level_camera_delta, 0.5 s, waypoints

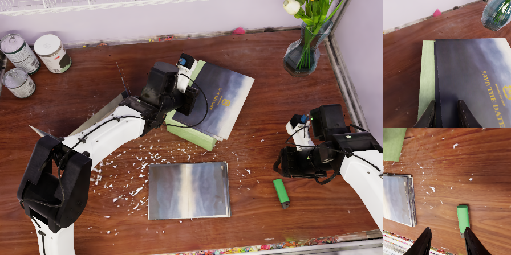R 220 772 256, -33 93 15, 94 33 5, 44. L -16 767 483, 48 63 61, 83 -12 -54, 30. Camera 874, -2 90 43, 100 2 0

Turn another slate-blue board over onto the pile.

R475489558511521542501 L498456497500500499499
